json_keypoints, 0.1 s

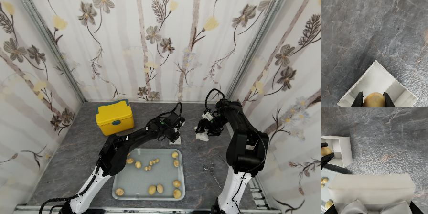R 391 -296 116, 2 43 -90, 0 -90 -43, 72. L 413 -138 48, 32 -37 -87, -74 -67 1, 24. Camera -44 -50 803, 68 0 -73, 1 -100 1
{"right": {"points": [389.1, -347.4, 224.5, 390.9, -254.7, 135.6, 391.1, -337.9, 96.4]}, "left": {"points": [374.5, -94.0, 152.5, 396.5, -152.9, 48.0, 429.0, -123.4, 47.4]}}

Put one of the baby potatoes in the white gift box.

{"right": {"points": [389.0, -347.6, 224.4, 390.8, -256.0, 135.1, 391.1, -336.6, 96.9]}, "left": {"points": [382.1, -103.6, 153.7, 410.5, -164.7, 52.4, 440.0, -137.8, 52.4]}}
